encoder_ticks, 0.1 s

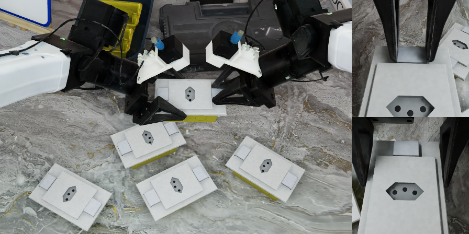R joints 17 99 73 -44 -48 -64, 320 -80 151, 0 78 -62, 100 -1 -1, 26. L joints -27 104 69 -17 50 44, 320 -8 138, -1 -86 -51, -100 0 1, 77. Camera -110 3 746, 54 -1 -84, -1 -100 1
2242,3169,2874,1547,1503,1316,26,1736,3229,2830,1854,2614,2546,77

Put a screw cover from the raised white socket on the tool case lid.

2242,3170,2901,1515,1510,1319,0,1737,3226,2831,1854,2619,2545,36
